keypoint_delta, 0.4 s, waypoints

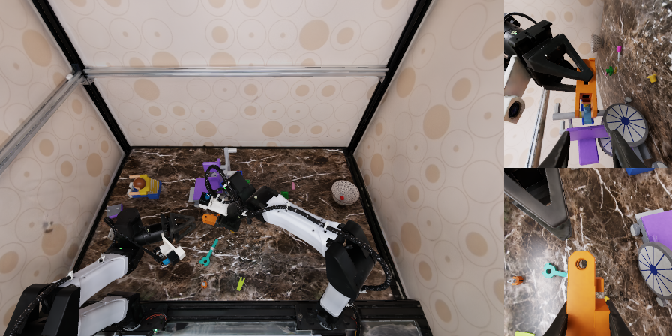R -104 722 368, -60 79 12, 20 0 98, 33. L -198 722 355, 92 14 37, -12 99 -7, 40. Camera 888, 1 77 64, 100 -1 0

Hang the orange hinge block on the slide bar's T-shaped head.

R500500500502500505499500493 L548507514506494494505484484
